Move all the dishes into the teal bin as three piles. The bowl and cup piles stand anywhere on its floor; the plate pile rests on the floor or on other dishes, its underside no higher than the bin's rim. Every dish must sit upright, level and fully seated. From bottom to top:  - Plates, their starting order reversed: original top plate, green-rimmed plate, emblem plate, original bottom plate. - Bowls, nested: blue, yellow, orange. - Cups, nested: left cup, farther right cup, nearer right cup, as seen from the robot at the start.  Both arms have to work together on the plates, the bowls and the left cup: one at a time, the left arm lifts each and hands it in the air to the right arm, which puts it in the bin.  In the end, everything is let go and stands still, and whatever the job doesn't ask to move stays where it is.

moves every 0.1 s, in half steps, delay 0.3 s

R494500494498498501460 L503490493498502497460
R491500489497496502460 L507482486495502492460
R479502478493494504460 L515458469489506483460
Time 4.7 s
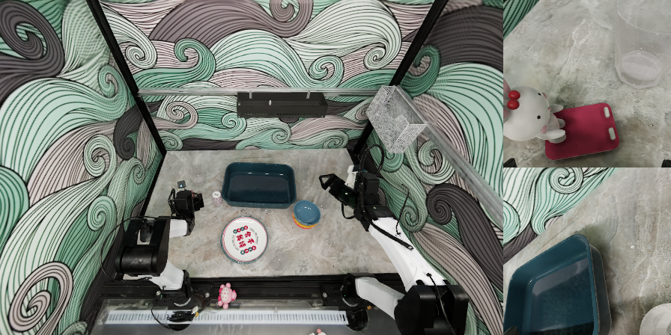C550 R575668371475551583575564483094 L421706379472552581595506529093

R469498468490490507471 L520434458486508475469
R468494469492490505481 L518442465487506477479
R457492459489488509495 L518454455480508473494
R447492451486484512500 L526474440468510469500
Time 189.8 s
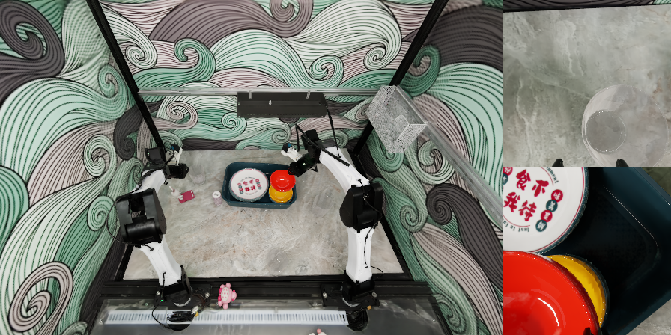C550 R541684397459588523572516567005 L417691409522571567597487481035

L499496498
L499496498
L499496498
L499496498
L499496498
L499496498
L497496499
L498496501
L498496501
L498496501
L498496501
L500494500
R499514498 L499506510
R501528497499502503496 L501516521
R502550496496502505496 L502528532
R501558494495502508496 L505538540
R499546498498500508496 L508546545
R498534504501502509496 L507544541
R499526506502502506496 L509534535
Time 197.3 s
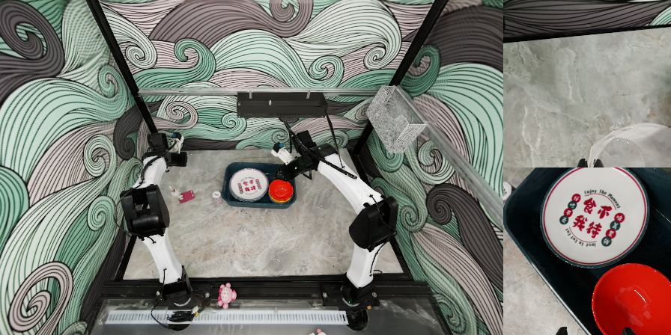C550 R524667380452582530573519566035 L420679417521571567598490480006

R476468468513520498500 L543500445498496497494
R471470464514520500500 L547492443
R458470451517518501500 L557484434503496498494
R465464468518516502500 L547472455508496497494
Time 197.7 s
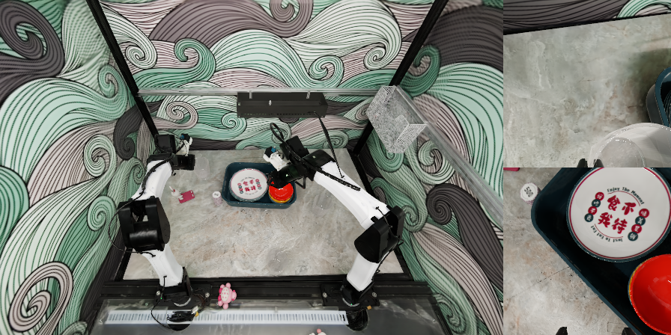C550 R517663370455583533576517563035 L432675407523573565597490477006

R469466475519518504500 L548468459511496498494
R472470480519520504500 L545478456508496497494
R467474471521520503500 L553488442503496498494
R471472478519516504500 L543486455505496497494
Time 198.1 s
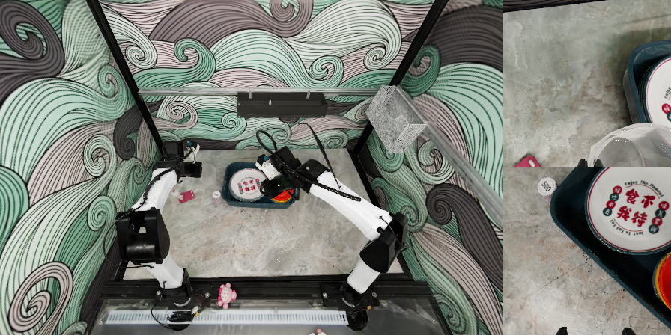C550 R509662360457583536578515561035 L441675397524574563596489475006

R482468490519516507500 L544484454506496498494
R492468503517516508500 L545488449505494497494
R493468504516516506500 L552492440503494498494
R493470504516512506500 L543488455505494497494
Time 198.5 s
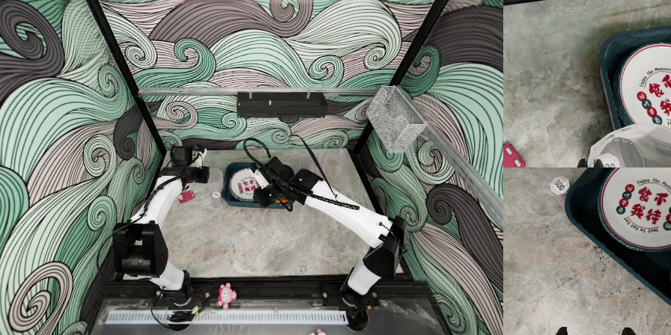C550 R503663352459582540580512559035 L450674389525574562596490473006

R494470506515508505500 L540488455505492497494
R499470510513508506500 L541496449503492498494
R504470514513508506500 L549500439502492499494
R503470512513508506500 L539496453502494496494
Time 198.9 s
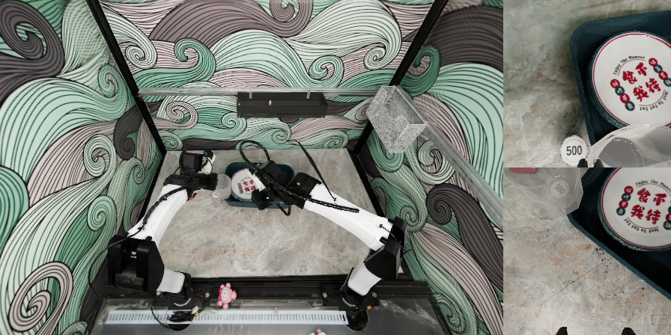C550 R502663351460581543582511556035 L459673381527574562595490470006

R503470512513506506500 L536496453502492496494
R503470512513506506500 L534500449501490497494
R501474509512504504500 L539504443500490500494
R500482507508504502500 L535502451499492498494
